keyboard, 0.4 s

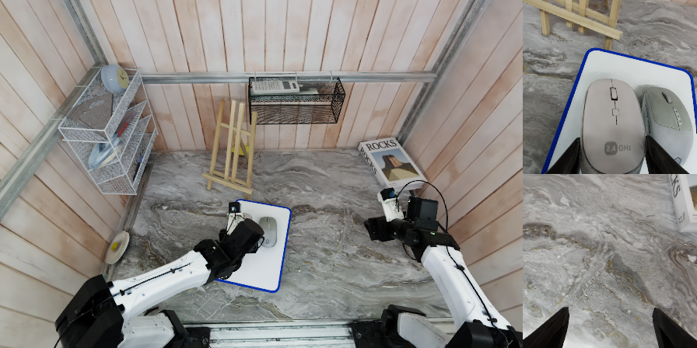R 374 743 411, -12 74 66, 98 -1 20, 76. L -60 747 377, 9 67 73, 99 -12 -1, 56. Camera 881, 0 77 63, 100 0 0

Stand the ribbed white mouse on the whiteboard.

R> a1 L> a1 x14
